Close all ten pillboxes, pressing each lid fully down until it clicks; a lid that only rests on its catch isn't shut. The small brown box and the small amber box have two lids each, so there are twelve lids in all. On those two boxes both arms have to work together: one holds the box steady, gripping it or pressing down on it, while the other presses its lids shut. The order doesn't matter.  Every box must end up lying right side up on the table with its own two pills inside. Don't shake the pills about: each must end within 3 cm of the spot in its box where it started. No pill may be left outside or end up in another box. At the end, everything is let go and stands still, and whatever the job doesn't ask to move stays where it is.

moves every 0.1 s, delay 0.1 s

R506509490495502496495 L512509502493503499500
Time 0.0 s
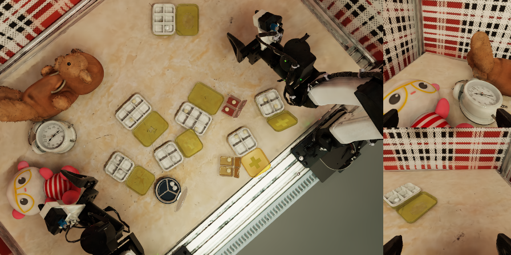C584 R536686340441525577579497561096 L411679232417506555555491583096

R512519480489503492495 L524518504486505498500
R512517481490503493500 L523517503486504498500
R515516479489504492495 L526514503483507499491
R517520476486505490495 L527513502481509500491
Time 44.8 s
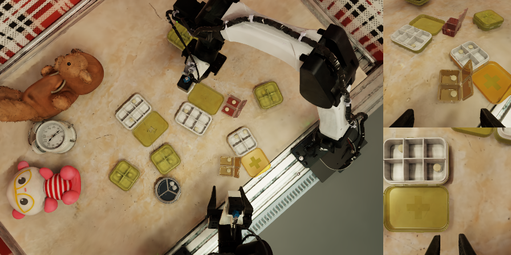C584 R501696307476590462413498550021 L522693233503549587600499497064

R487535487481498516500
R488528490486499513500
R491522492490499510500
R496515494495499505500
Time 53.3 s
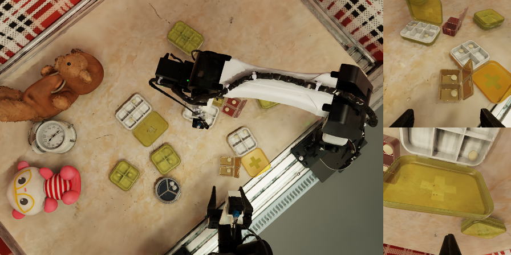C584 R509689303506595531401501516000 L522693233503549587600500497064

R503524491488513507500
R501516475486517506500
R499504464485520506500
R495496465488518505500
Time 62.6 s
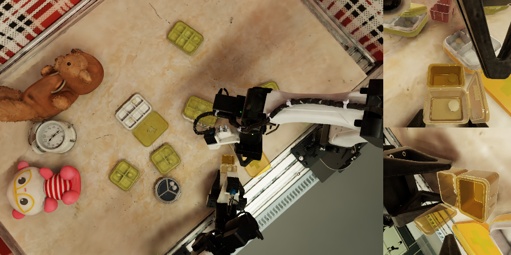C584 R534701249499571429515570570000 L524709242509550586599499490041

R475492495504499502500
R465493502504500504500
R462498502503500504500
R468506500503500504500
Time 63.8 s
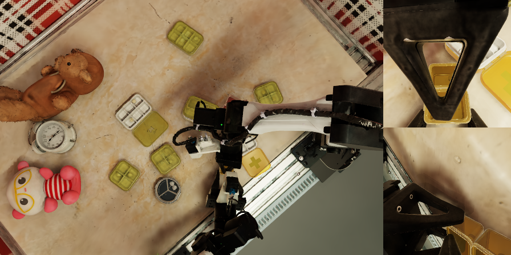C584 R521705244498570429513571570000 L523710242508550586600500490039

R502515504505499499500 L501499500500500499505
R502515505506499498500 L501499500500500499516
R503515505506499498500 L500499500500500499516
R502515505506499499500 L500499500500500500511
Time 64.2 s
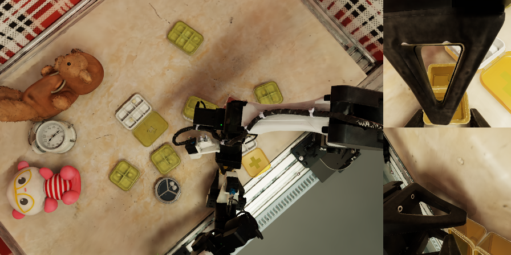C584 R521705244497569428512572568000 L524709242509550586600499490049

R502515506507499499500
R503515506507499498500
R503514506507499498500 L498501499
R510501507506498496500 L493499491498499503500
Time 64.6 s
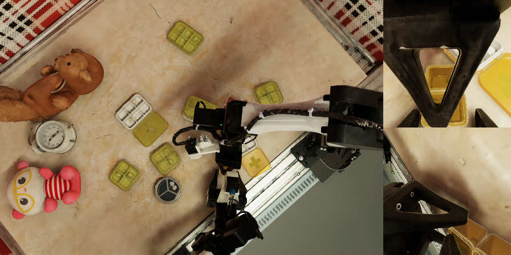C584 R521705244497569427512572568000 L524709242509550586599499490054

R517488509506497493500 L489497483496498505500
R522477511506496492500 L484497477495497507500
R521476509505496493500 L482503478495496508500
R516464515504498502500 L486488478497497506500
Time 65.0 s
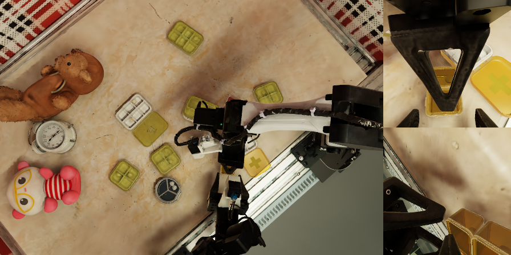C584 R525704245503571429516569570000 L525704239511549586599498489054

R511456520504500508500 L492469477500498502500
R507463518503500509500 L494470483
R504475510503498507500 L492486492500497502500
R503488503502497503500 L487510496497496507500
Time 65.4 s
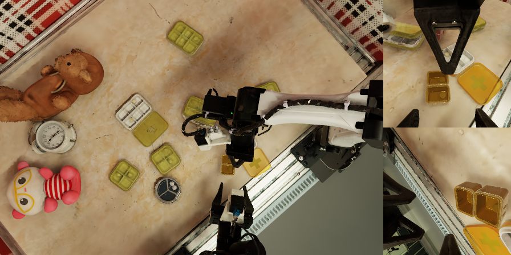C584 R528694250498572431516569571000 L526693234515546587599493486054

R503492501502497502500 L487516496496496508500
R501493502502497503500 L489511498498497506500
R500493502502497503500 L491508499498497504500
R499493502502498503500 L493506499499498503500
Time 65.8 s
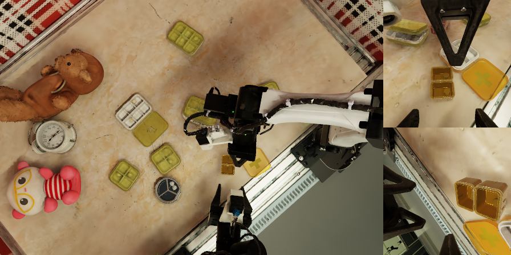C584 R529694250500572431515568571000 L525695233512549586599497488054

R498493501501499503500 L495504499
R499495500 L496503500
R500498500 L497502500
L498502500
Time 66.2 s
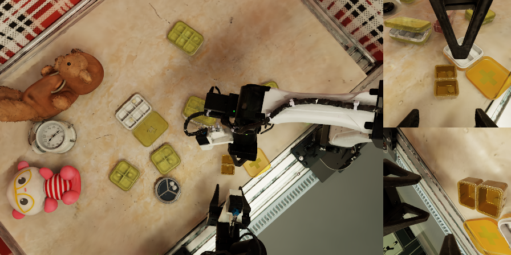C584 R528692250499573432512568572000 L524695233510549586599499489054

hold
hold
hold
hold
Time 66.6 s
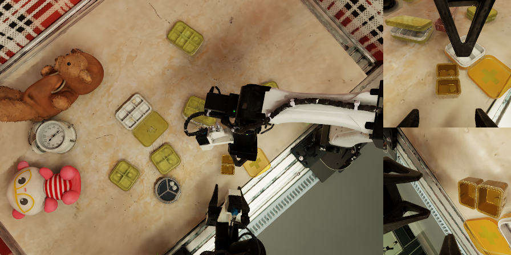C584 R528692250499573432512568572000 L523696233509550586599499490054

hold
R499504499504506499506 L490503504497500500500
R499508497508512499506 L480506509494500500500
R504511495512517498507 L470506512491496498496
R507512494514520497506 L470504512489495497500
R505512497515522497506 L472504512489494496494
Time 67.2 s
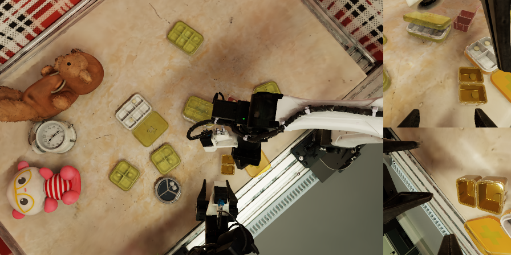C584 R531692248494578438517562576003 L513697237502554584600498499052

R503512499516523497505 L473502513489494496500
R502511501517524498500 L475498516490494495494
R501511503517524498500 L475495518491494494500
R500510505517524499505 L475495518491494494494
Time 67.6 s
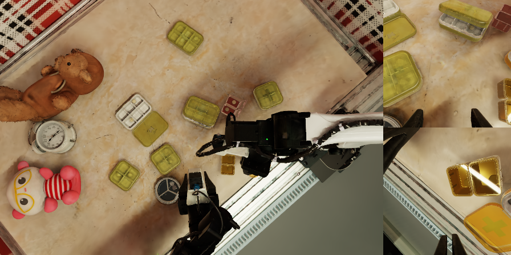C584 R536693245487587452530549581008 L499699242492562578599496514045

R499509507517524499505 L475497518490494495500
R498509508517524500505 L475499517489494495495
R498508508517525500500 L474499518490493495500
R498507509517525501500 L473499517490493495494
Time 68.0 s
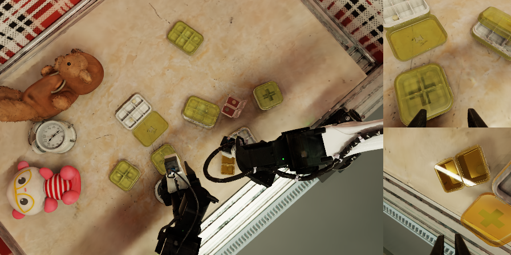C584 R538694243481593469544536582014 L487699248483569570596494528039

R498506510517525502500 L472499517490492495500
R497505510517524502506 L473499516490491495494
R498503511516524502506 L475499514490491495500
R496502511513520502500 L486499508493494495500
